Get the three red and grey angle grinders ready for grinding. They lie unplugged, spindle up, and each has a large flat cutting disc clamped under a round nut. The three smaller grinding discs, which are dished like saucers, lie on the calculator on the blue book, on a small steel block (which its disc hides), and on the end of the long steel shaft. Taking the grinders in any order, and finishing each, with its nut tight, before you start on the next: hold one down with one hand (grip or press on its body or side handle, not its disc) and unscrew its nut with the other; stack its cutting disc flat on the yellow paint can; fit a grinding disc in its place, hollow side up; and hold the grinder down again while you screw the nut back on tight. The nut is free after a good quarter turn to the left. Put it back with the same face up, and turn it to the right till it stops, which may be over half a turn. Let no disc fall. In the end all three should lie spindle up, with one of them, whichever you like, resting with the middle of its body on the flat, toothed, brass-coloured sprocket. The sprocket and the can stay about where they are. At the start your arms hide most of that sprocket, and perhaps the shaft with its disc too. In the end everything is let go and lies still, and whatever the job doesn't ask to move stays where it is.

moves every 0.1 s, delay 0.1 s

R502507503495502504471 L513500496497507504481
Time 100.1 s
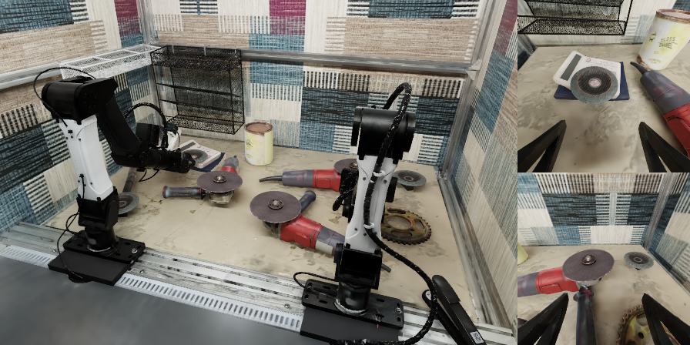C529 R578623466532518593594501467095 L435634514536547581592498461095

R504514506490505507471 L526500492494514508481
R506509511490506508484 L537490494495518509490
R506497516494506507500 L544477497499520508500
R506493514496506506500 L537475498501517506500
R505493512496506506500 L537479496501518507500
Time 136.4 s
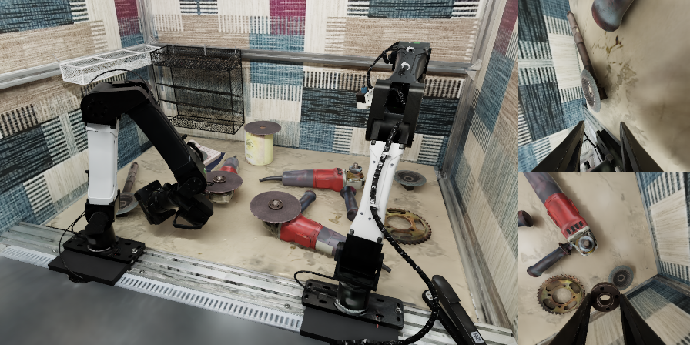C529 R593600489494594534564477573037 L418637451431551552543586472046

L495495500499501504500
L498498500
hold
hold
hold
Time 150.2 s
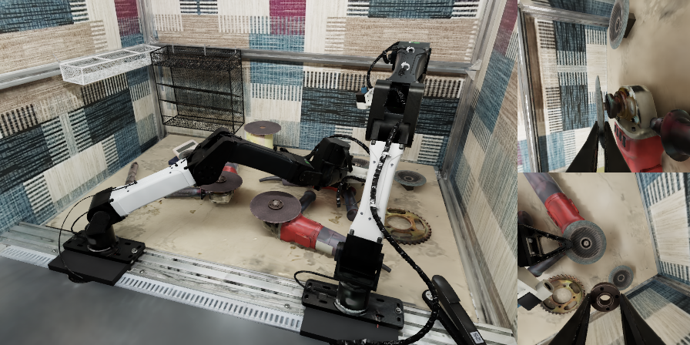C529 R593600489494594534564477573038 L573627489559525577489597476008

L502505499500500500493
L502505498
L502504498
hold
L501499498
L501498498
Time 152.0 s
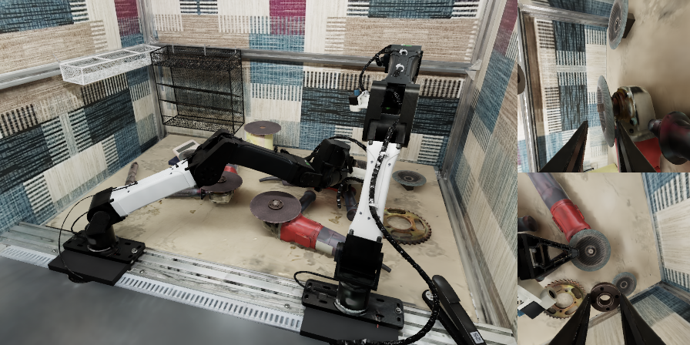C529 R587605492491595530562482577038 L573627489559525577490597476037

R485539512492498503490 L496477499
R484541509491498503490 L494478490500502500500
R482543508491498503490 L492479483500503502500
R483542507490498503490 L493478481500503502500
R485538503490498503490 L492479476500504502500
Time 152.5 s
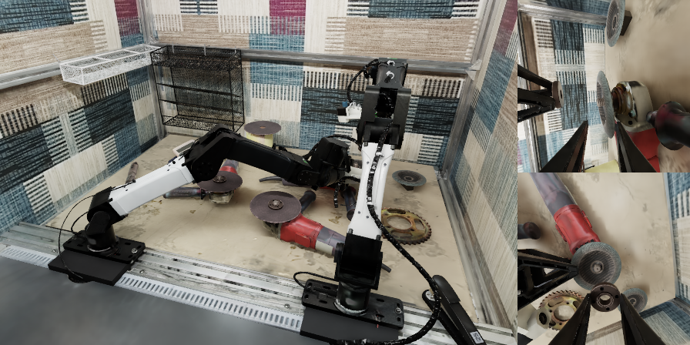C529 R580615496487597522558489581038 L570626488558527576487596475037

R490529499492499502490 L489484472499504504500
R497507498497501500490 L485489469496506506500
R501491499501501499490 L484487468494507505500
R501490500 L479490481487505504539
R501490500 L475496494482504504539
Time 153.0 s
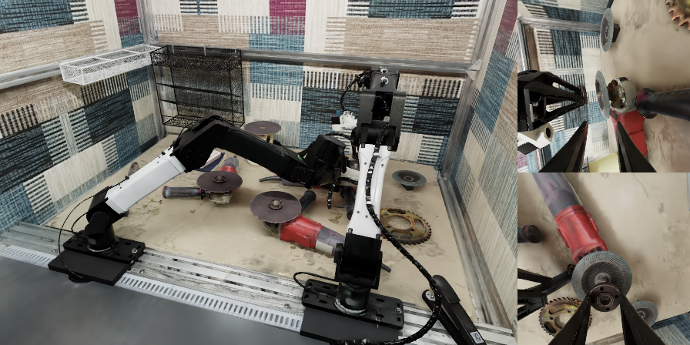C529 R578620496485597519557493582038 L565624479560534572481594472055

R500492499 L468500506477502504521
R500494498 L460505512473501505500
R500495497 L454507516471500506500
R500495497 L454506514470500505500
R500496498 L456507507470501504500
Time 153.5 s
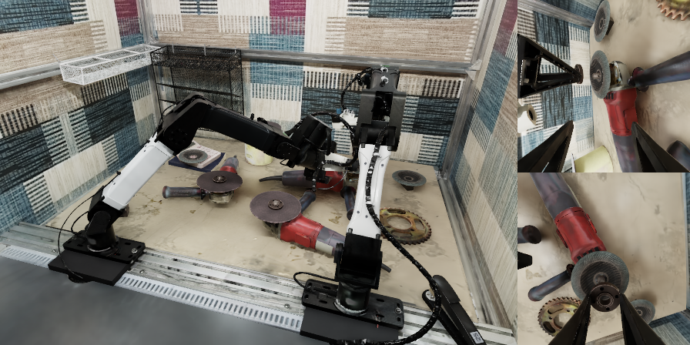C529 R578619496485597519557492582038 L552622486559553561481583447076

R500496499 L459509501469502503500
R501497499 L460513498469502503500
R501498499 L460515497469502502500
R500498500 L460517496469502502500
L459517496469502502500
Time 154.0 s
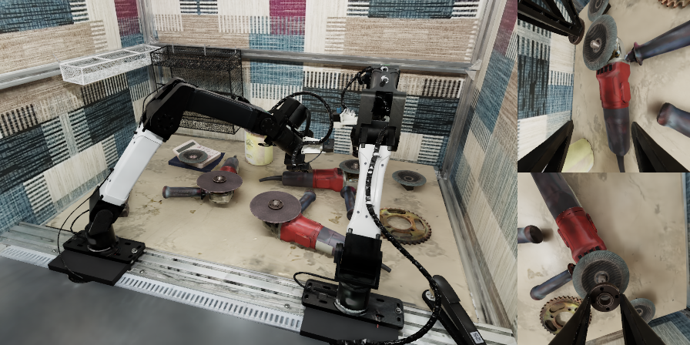C529 R578618496486597519558492581038 L539623492558569544485562423076

L460514496470502501500
L459513496470501501500
L469509490477502501500
L473506490481502501500
L475505490484502501500
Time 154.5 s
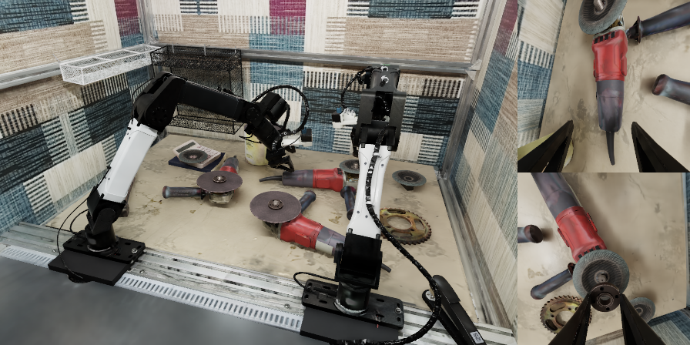C529 R578618496486597519558492581038 L526627499557577527490539409076

L476504490485502501500
L479504492487502501500
L482504495489501501500
L489506494491502501500
L494507491493503501500
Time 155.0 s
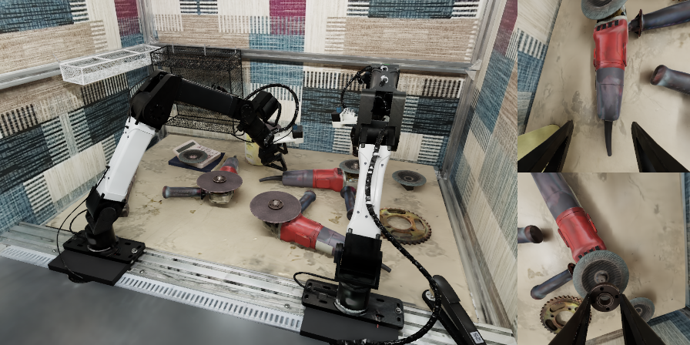C529 R578618496486597519558492581038 L522628501558579521492531405076

L497509491494503502500
L499511493494503502500
L500512495494503502500
L501515496494502502500
L499518495494502503500
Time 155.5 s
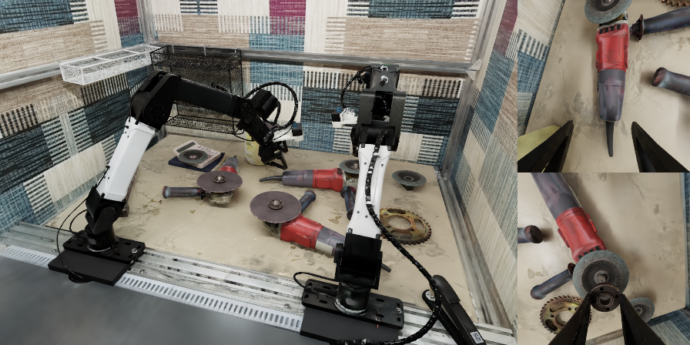C529 R578618496486597519558492581038 L523626502560577521493531405076

L496520493493502504500
L496518493494503503500
L496515493494503503500
L496515493494503503500
L497515492494503503500
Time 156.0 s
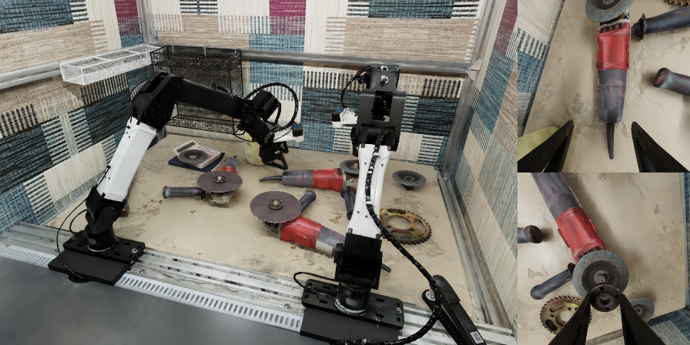C529 R578618496486597519558492581038 L523628502560578520493530405076

L497514492495503503500
L497510494497502503500
L498505496
L499501498
hold
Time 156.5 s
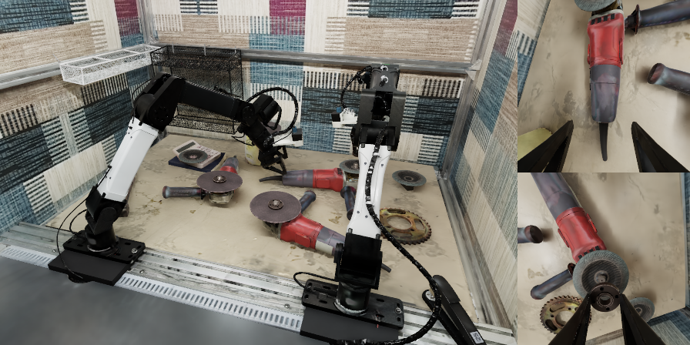C529 R578618496486597519558492581038 L522631500558580515490525404076

hold
hold
R499508500499500501490 L506510499499501501500
R498515501497499501490 L513521498498502502500
R497522502496499502490 L516530499498502503500
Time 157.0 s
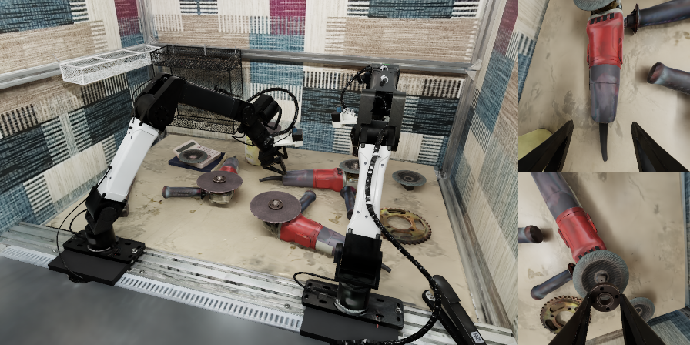C529 R578618496486597520558492581038 L523633501558580515490525404076

R496528502494499502490 L513536500497501504500
R496527502495499502490 L511531498498501503500
R497527502495499502490 L511523499499501502500
R498526502495500502490 L506511503
R499527501494500502490 L503503506500499500500
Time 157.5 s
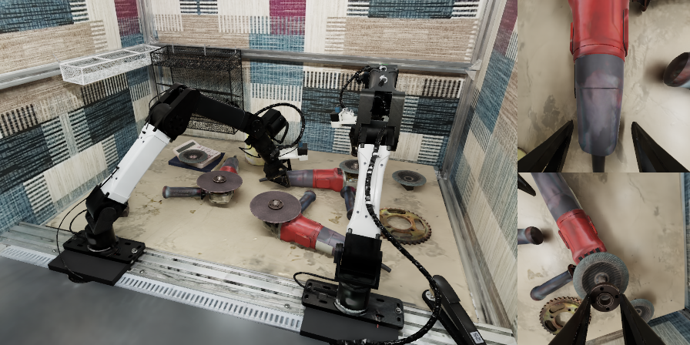C529 R577618497486597520557492582038 L526645502554584511488521403076

R499527501494500502490 L500499504
R499527501494500502490 L500499502
R499522500495500502490 L500501500500499500462
R499512500 L500502500500499500462
R499502500 L499502500500499500479
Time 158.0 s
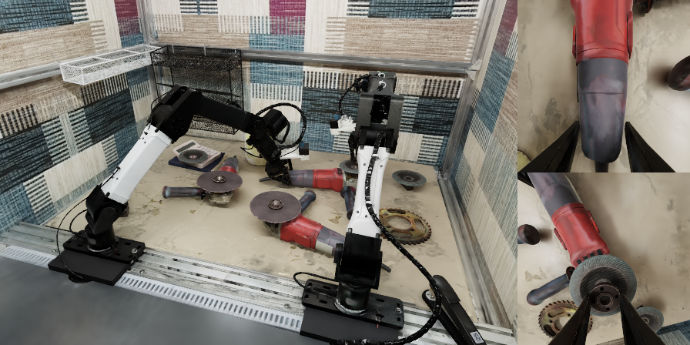C529 R577625497484598514557497582038 L527645502554583511488521403048

L499502501500499500490
L500502500500500500490
L500502500500500500490
R500503500
R499506500498500500490
R499510499
R500511499497500501490
R501513499497500501490
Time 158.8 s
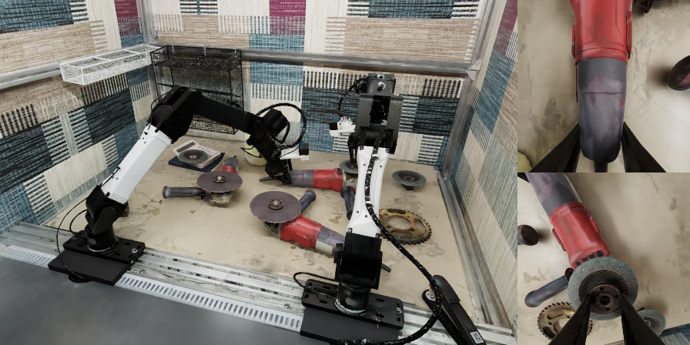C529 R577626497484598514557498582037 L527645502554583511488521403048

R501514498496500501490
R502507498499504500490 L497507499
R503501498500509499490 L494512498
R504506496499513499490 L493515496
R504510495497515499490 L491518496
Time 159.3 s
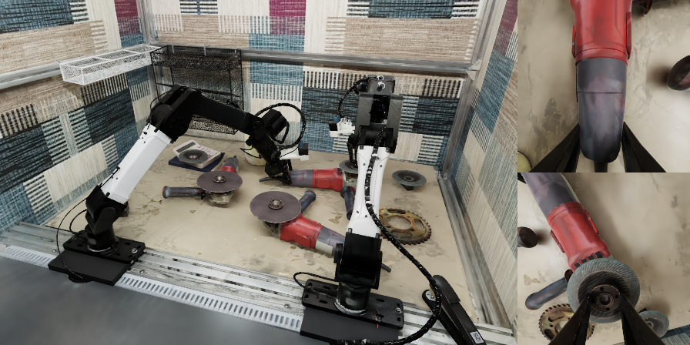C529 R577627497485598515562498579037 L527645502556582512488522403048

R504512495497517499490 L491518496
R503509495497519499490 L491518496498499504490
R503510495497520498490 L491518496498499505490
R503510495497520498490 L491518496499498505490
R503510495497522498490 L491518496499498505490
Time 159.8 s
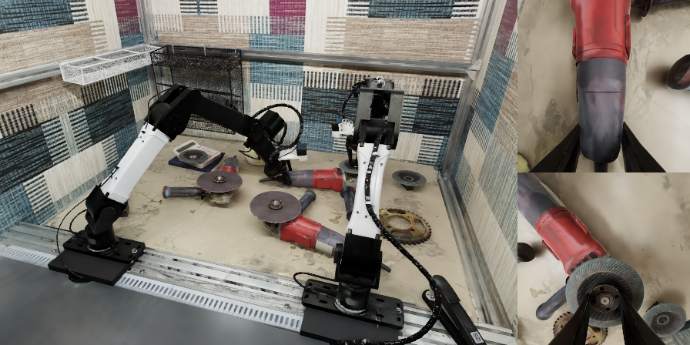C529 R577628496488598517577498564037 L527645502558580512488523403048

R503510494497524499490 L490519496498498505490
R503510494497525499490 L490519497498498506490
R502510494497525499490 L489519497498498506490
R502510493497524498490 L489519497498498506490
R502510493497523498490 L489519497498498506490
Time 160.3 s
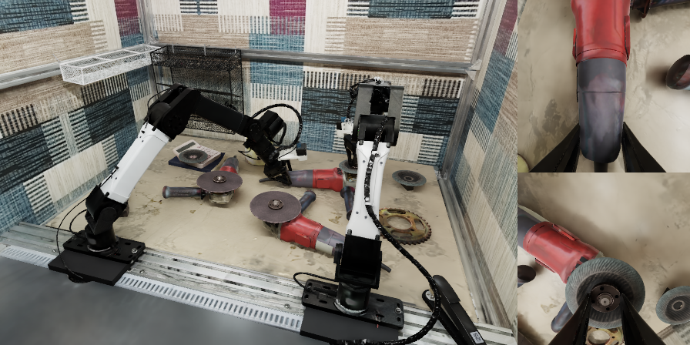C529 R577628496494598521592498540037 L527645502559580511488523403048

R502510493497523499490 L489520496498498506490
R502510493496523499490 L489520496498498506490
R501509492496523499490 L489520496499498506490
R501509492496522499490 L489520496498498506490
R501509492497524499490 L489521497498498507490
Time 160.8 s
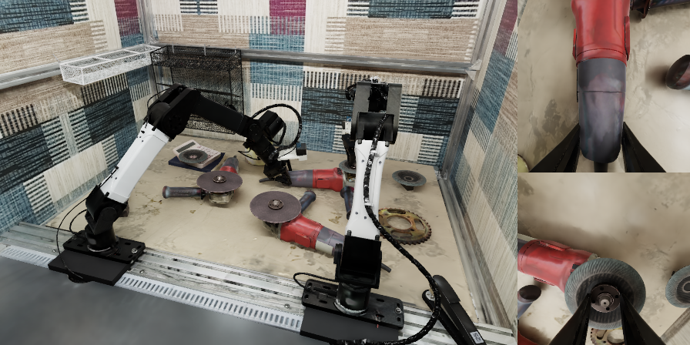C529 R577629496501598522599496514037 L527645502560579511488523403048

R501509491497526500490 L488521497498498507490
R501509491497528500490 L488521497499498507490
R500509491497528500490 L488521497499498507490
R500520490494528500490 L488521496499498507490
R500529489492527501490 L488521496499498507490
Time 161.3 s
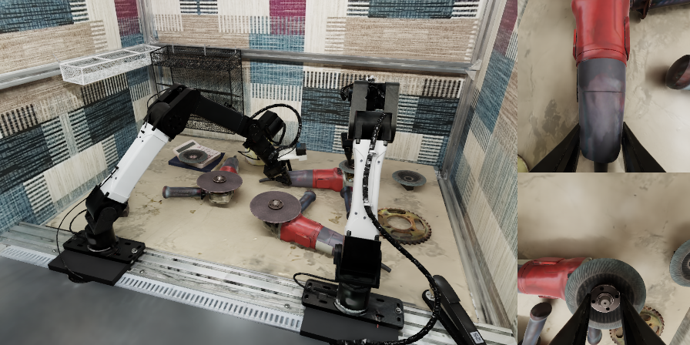C529 R578629496508597522599495484037 L527645502560579511488523403048

R500531489492521501490 L488522497499497507490
R499527489492522501490 L488522497499497507490
R499523489492524501490 L488522496499497508490
R499523489492526501490 L488522496499497508490
R499523490492527501490 L487523496499497508490
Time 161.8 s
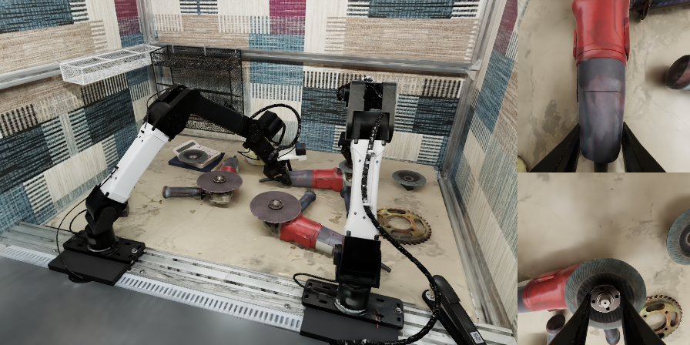C529 R578629496515597520591495458037 L527645502560579511488523403048

R499523490493528501490 L487523496499497508490
R499523490493529501490 L487523496499497508490
R499523490493526501490 L487523496499497508490
R498523490493524501490 L487524496499497508490
R498523491494522501490 L487524496499497508490
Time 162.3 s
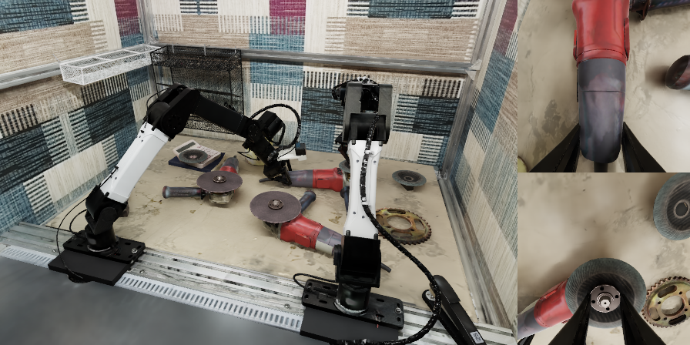C529 R578629496521597515574495433037 L527645502561579511488523403048

R498523491494521501490 L487524496499497508490
R498523491494521501490 L487524496499497509490
R498523492493521501490 L486525496499497509490
R498523492493520501490 L486525496499497509490
R497522492494518501490 L486525496499497509490
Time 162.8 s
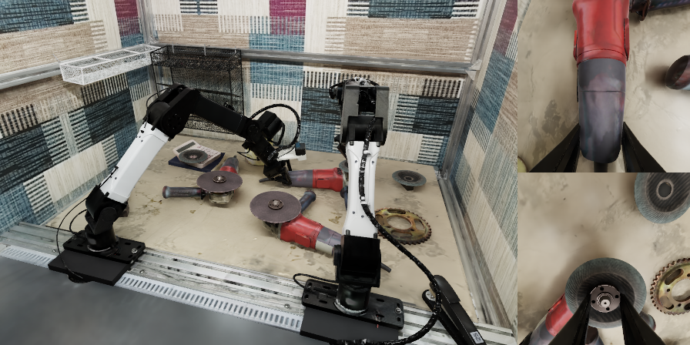C529 R578629496524596510556494417037 L527645502561578511488523403048

R497523492494517501490 L486525496499497509490
R497522493494517502490 L486525496499497509490
R500500500500500500490 L500500500500500500490
R500500500500500500490
hold
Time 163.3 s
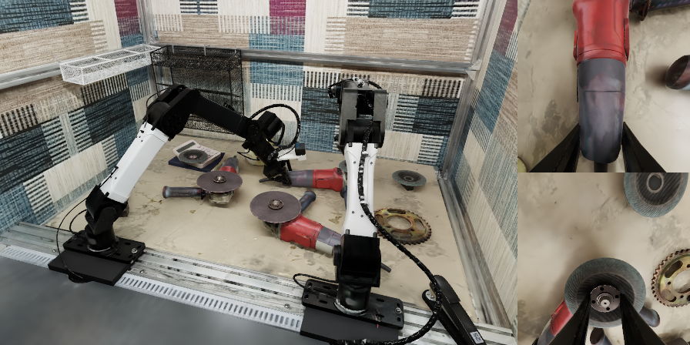C529 R578629496525596507551493414037 L527645502561578511488523403048

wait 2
R504501499501505500490
R508501498502510501490
R507501498503513501515
R507501499504517501515
R504501499505519502514 L499501501500499501529
R505501500504516501500 L499501501500499501529
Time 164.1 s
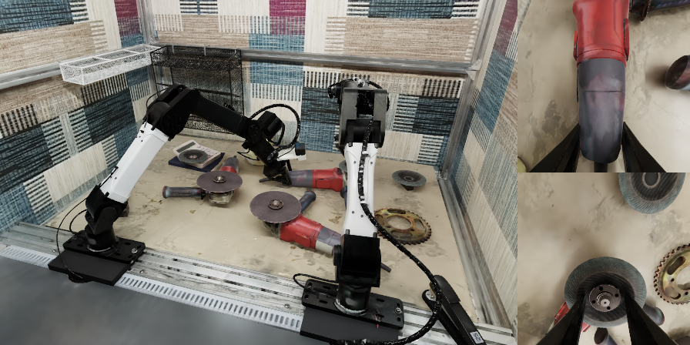C529 R578629496524597507542496409051 L527645502561578511488523403056

R505494500504511500509 L499501500500500501520
R506488500505507499509
R502475501507503498505 L496489497501500499500
R498463502509501497500 L492479496
R499463501509500497500 L486466491502501497500
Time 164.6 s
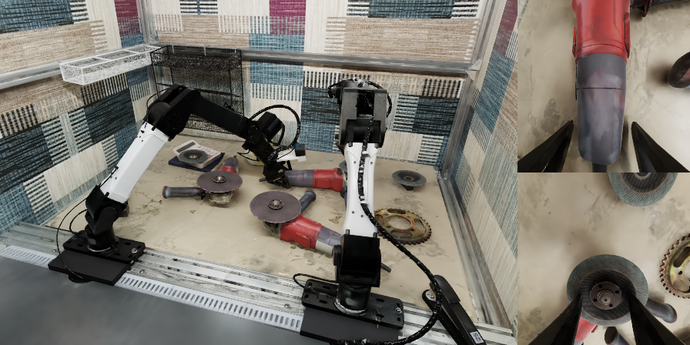C529 R578628496524597509534500406059 L525648502559580511488522403076

R502466501508500497500 L484447489503503495500
R502475500506500498500 L488442490504503493500
R503484500504500498500 L482445493502505493487
R504486500503500498500 L470456494499506495487
R504486500503501498500 L470470495497506497492
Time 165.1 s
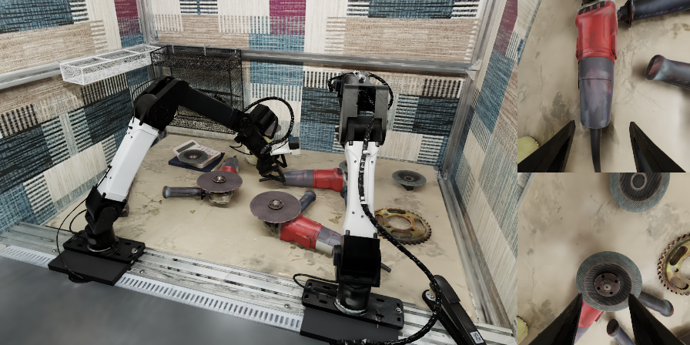C529 R577623496524596513535504406059 L519637498562578510487523404064

R504486500503500498500 L465472495496506498500
R504487500503500498500 L464469492497507497500
R504490500 L460467487496507497500
R503495500 L458463488497507495500
R503501501 L458462489497507494500
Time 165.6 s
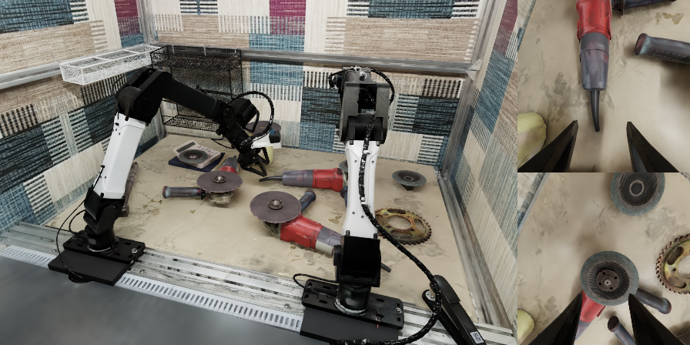C529 R577619496525595516535507406059 L504632499561579505485518403063

R503503501 L459466487497507495500
R490503497497497500507 L458469486497507495500
R477502494495493501507 L457472485497507495500
R467502491494491502500 L458473485498507494500
R457501488493488503500 L459475486498506494500
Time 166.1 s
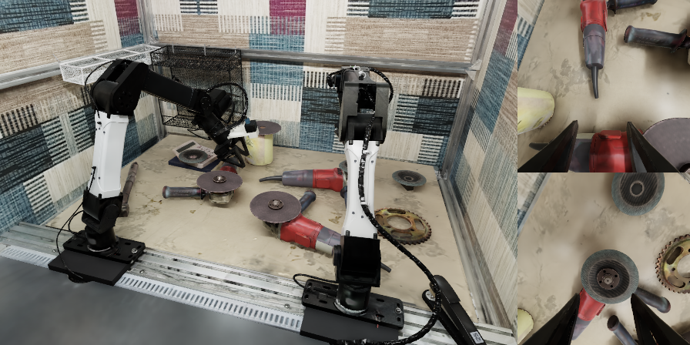C529 R574619496525596516538505408066 L486625499563577502484516403063

R452500486493487504500 L460477485499506494500
R451499485493486504500 L460479484499506494500
R465499487494490504500 L473481484499506494500
R464501486494490505500 L473484483499506494500
R461503485494490505500 L470486482500505494500
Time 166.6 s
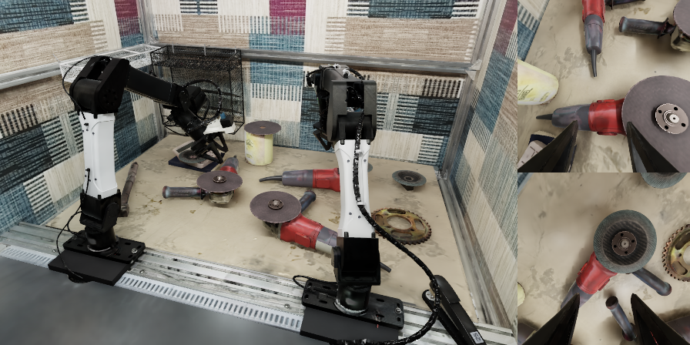C529 R558618494522597514551501414066 L472622499565576502484516403063

R454504484493488505500 L463487479499505494500
R447503485494486505500 L458488481500503493500
R446503486494485505500 L460490479501504493500
R451503486495486505500 L463494476500504493500
R453505485494486505500 L466497475500505493500
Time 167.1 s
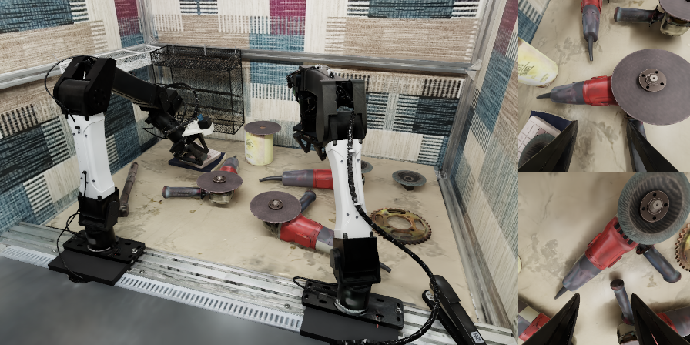C529 R541619492517598514564500423066 L454623496567574503486517402063

R453507485494486505500 L467499476501504493500
R453509485493486504500 L468501476501504493500
R452510484493486504500 L470502475501502493500
R452511484494486504500 L472503476501502493500
R453512486494486504500 L473503476501501493500
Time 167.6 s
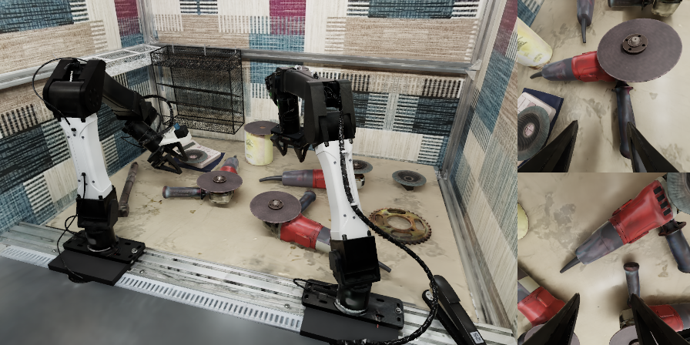C529 R524619488512598514577500436066 L439629491568573505488518402063

R452514486494486504500 L477502478500500493500
R451515487494486503500 L480502478499499493500
R451516488495486503500 L483501479499498493500
R450516489496485504500 L488499481499499494500
R450516489496485504500 L492496483499499494500
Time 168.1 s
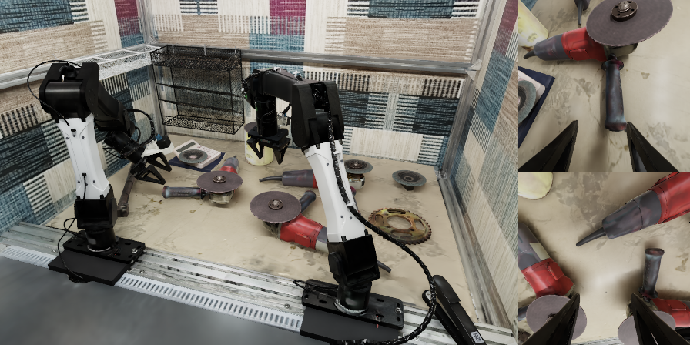C529 R506619484507599516587501451066 L427635487568572509494517402063

R450515491497486505500 L496494485499499495500
R448516491498486505500 L499494488499500495500
R448517490498486504500 L503494492500502496500
R449517489498486504500 L504494495500503497500
R463516493497490503500 L505494495500502497500
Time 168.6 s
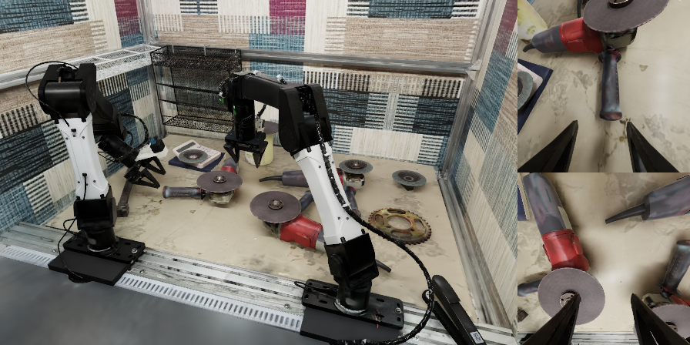C529 R488620480501598518594506467066 L425636486568572510495519402063

R468514493498491503500 L505494495499502496500
R472511494498492503500 L505493495499501496500
R472510494499492503500 L505494494498501496500
R471510493498492503500 L505493494498501496500
R475512493498493502500 L505493494498501496500
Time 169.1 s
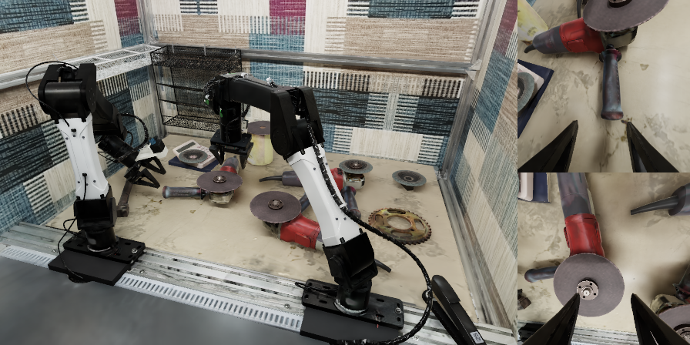C529 R480620478497598521597508475066 L425636487568572511494520402063

R480510495498494502500 L505494494498501496500
R484509496498496502500 L504494495498501497500
R486507497499496502500 L503495497
R485505497499496502500 L502495499
R485503496500496502500 L501497501
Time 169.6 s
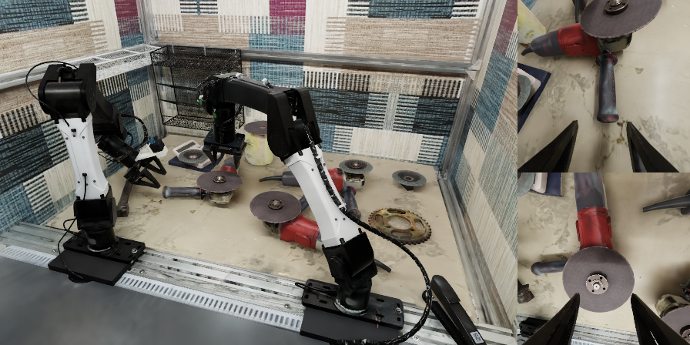C529 R476619477495597522597510479066 L426635485570571508494517402063

R486501496500496502500 L500498502
R488502497500497502500
R491502498
R492503499
R493503499
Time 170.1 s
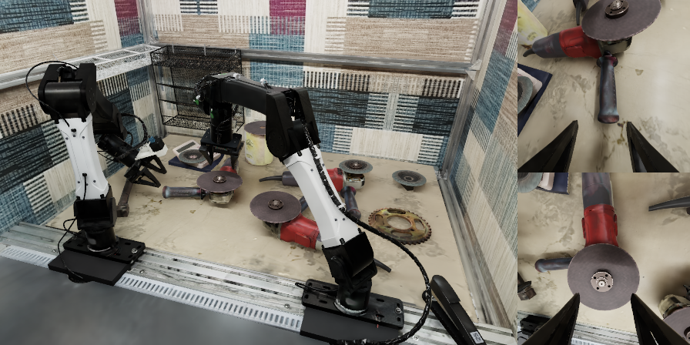C529 R474619476494597523598510481066 L426635485570571508494517402063

R493502499
R493503498
R494503498
R494503499
R496503499
R498503500
R499503500
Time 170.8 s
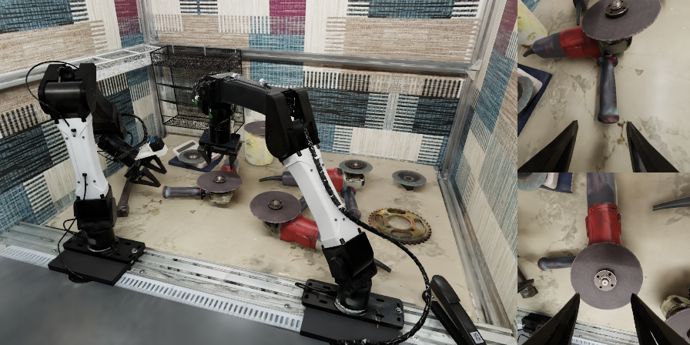C529 R473619476493597523598512482066 L426635485570571508494518402063

R499503500
R500503501
R500503501
R500503500
R501503500
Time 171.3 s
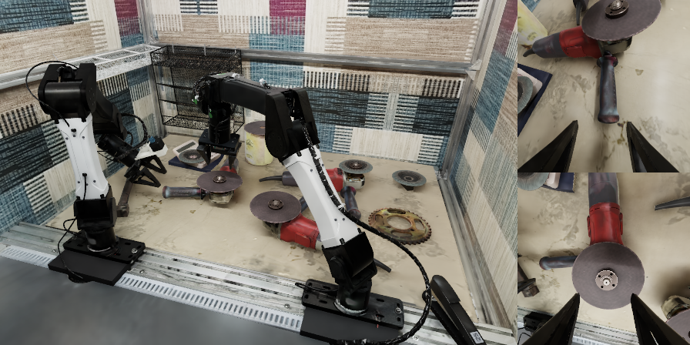C529 R472619476492597522598512483066 L426635485570571508494518402063

hold
hold
hold
R502511498496500496500 L505510501498502500500
R504521495493500494500 L510520503496504499500
R504526495492500493500 L514528502493505499500
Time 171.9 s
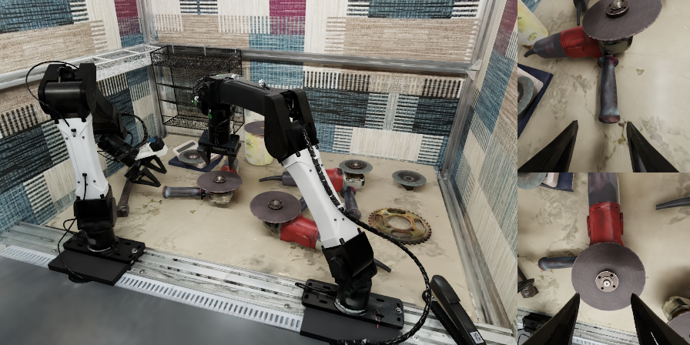C529 R471621477493597521598511482066 L427635486570571508492518402063

R506525492492500493500 L514531500490505499500
R505515494494500495500 L511525498491503499500
R504507495496500496500 L509520499492502499500
R503504496497500497500 L507517498493501499500
R504505495497500497500 L507516497493501499500
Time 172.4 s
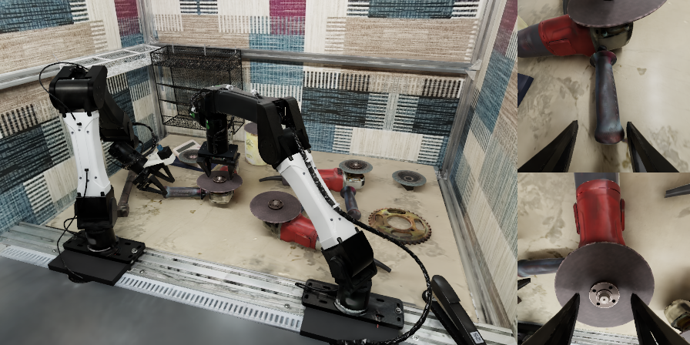C529 R472628476498599515598505482066 L431644486571570498486511402063

R504506495497500497500 L506514496493501499500
R504506495497500497500 L505510493492500499500
R504506495497500497500 L504507491491500499500
R502504497498500498500 L503505490492499499500
R500502500500500500500 L502505490492499499500
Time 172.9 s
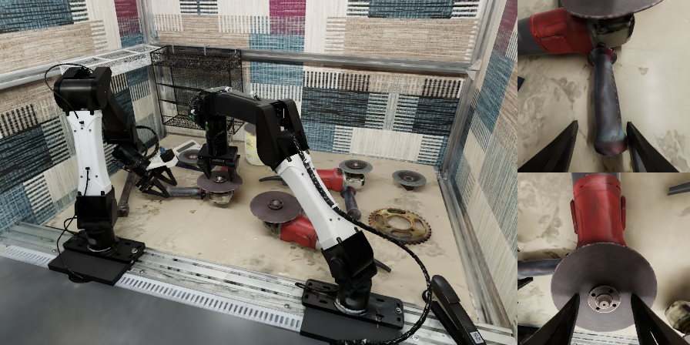C529 R472630476499599514598503482066 L432646486571570495485509402063

R499500500 L502506490492499499500
R500500500500500500492 L502506490493499499460
R501500498500500500492 L502506490493499499460
R501500498500500500495 L503505493494499499474
R501500498 L503505496496499498482
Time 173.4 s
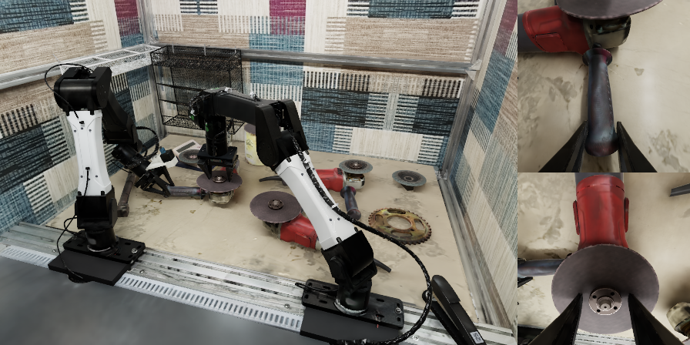C529 R471630477498599515598504482059 L431646485571570493485505401038

R502500497 L503505496496499499482
R503499496 L503505496496499499482
R503499497499500499491 L503505496496499499490
R502499497499500499491 L503505496496499499490
R502499497499500499494 L503505496496499498490
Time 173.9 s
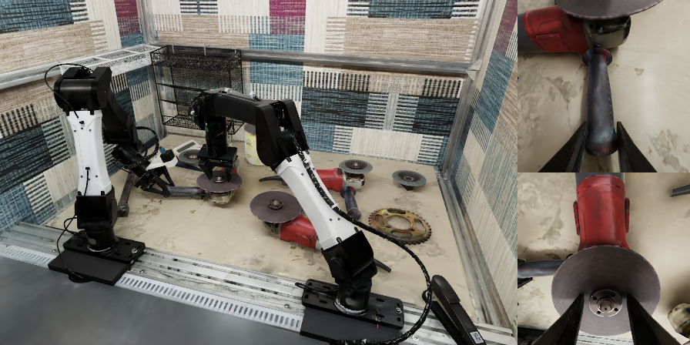C529 R471631477498599515598504482050 L431646485571570493485505401038

R502499497 L503505496496499498490
R502499498 L503505496496499499490
R502499498 L503505496496499499490
R502499498499500499460 L503505496496499499490
R502499498499500499460 L503505496496499499490
R501499498500500500461 L503505496496499499490
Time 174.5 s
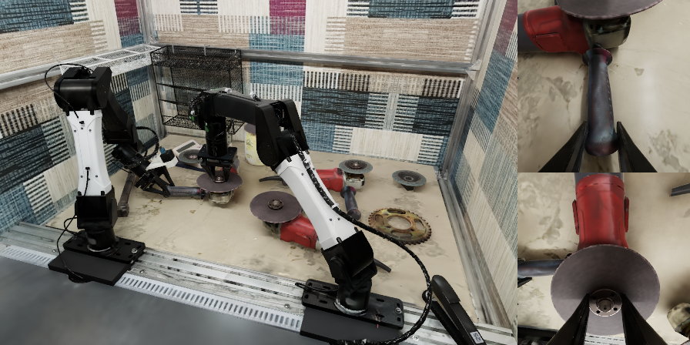C529 R472631476499599514598504482039 L431646485571570493485505401038

R500499500500500500462 L503505496496499499490
R500499499500500500462 L503505496496499499490
L503505496496499499490
L503505496496499499490
L503505496496499499490
L503505496496499499490
L503505496496499499490
L503505496496499499490
L503505496496499499490
L503505496496499499490
R502485502503493502490 L503509494496499499490
R504472505507486504490 L504514492496499499490
R504472505507480504490 L503515491496499499490
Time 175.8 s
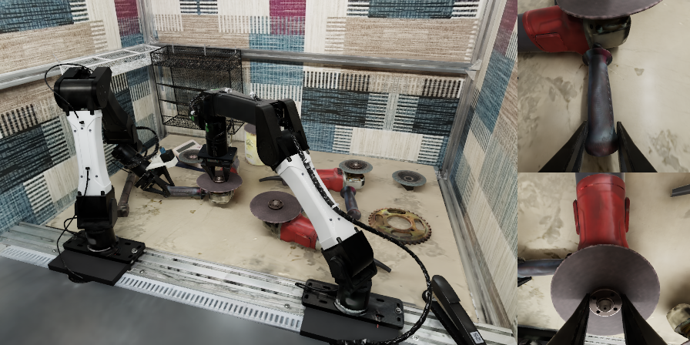C529 R472631476498599515599504486039 L431646485571570493485505401038

R504473505507476504490 L502516491496499499490
R503474504506474503490 L502515491496500499490
R502474503506472503490 L502515491496500499490
R502474502505472503490 L502516491496500499490
R502474502506471503490 L502515491497500500490
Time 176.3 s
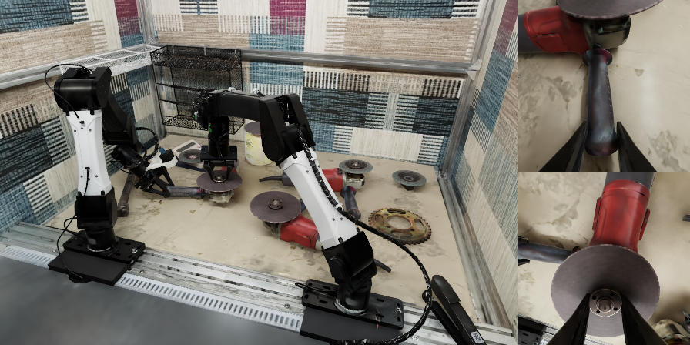C529 R471630477492598517599505515039 L431646484572569493486505401038

R503474502506471503490 L502515491497501500490
R503474501506471503490 L502515491497501500490
R503474502505471502490 L502515491497501501490
R504474502505471502490 L502515491497501501490
R504474502505472502490 L502515492497501501490
